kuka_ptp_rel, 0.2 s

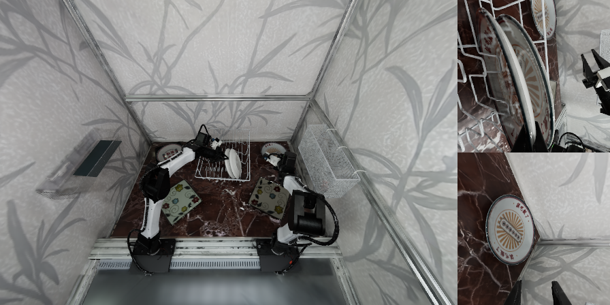R joints -10 88 47 16 -4 -74, 448 -371 173, 90 -8 -43, 38 -35 86, 28. L joints -27 126 106 -29 44 -39, 443 -51 171, 11 -84 -54, -15 -55 82, 4. Camera -127 -72 905, 64 1 -77, 0 -100 -1

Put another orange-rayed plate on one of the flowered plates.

R: PTP_REL {A1 0.55, A2 -4.78, A3 0.81, A4 -4.61, A5 -1.26, A6 8.26}
R: GRIP(30.6)
L: PTP_REL {A1 0.23, A2 -0.48, A3 0.62, A4 -0.32, A5 0.97, A6 -0.66}
L: GRIP(0.0)
